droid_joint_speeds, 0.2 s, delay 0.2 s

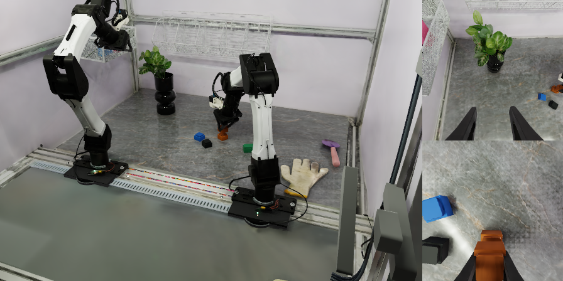R joints 33 108 75 -36 -8 -20, 346 -56 56, 22 30 -93, 81 -59 0, 29. L joints 10 63 93 -70 10 8, 274 320 366, 75 -6 -65, -6 -100 2, 42. Camera -901 -447 735, 82 29 -49, 33 -94 0

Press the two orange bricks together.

[0.00, 0.00, 0.00, 0.00, 0.00, 0.00, 0.85, -0.28, -0.20, -0.42, 0.15, -0.03, -0.02, 0.51]
